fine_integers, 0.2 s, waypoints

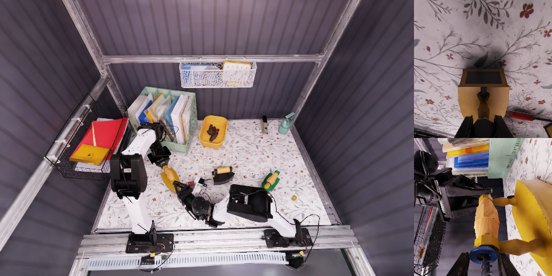R 227 196 103, 76 66 1, -1 1 -100, 26. L 340 271 103, -15 -9 -99, 54 -84 0, 21. Camera -118 57 883, 63 -2 -78, -4 -100 0
22743,19558,10342,-14543,6760,-6589,2633,34021,27064,10282,29596,8744,-2578,2058

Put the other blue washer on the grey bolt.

23139,20050,10260,-14595,6774,-6639,2044,34072,27102,10285,29577,8781,-2584,1044
